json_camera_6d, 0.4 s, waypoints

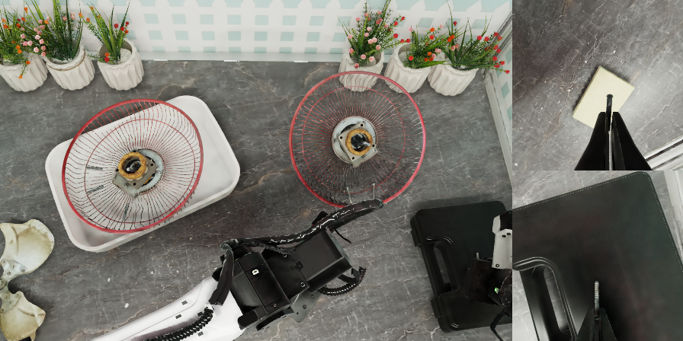R 390 172 807, 7 -7 100, 98 17 -6, 5. L 60 167 740, 22 11 97, 77 59 -25, 3. Camera 867, 2 -43 -90
{"right": {"position": [0.390, 0.172, 0.807], "rotation": [0.166, -0.983, -0.077, 0.984, 0.170, -0.059], "gripper": 0.005}, "left": {"position": [0.060, 0.167, 0.740], "rotation": [0.603, -0.796, -0.045, 0.766, 0.594, -0.246], "gripper": 0.003}}

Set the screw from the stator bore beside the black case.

{"right": {"position": [0.381, 0.156, 0.774], "rotation": [0.192, -0.979, -0.066, 0.978, 0.196, -0.071], "gripper": 0.000}, "left": {"position": [0.086, 0.149, 0.762], "rotation": [0.685, -0.721, -0.103, 0.671, 0.680, -0.295], "gripper": 0.000}}
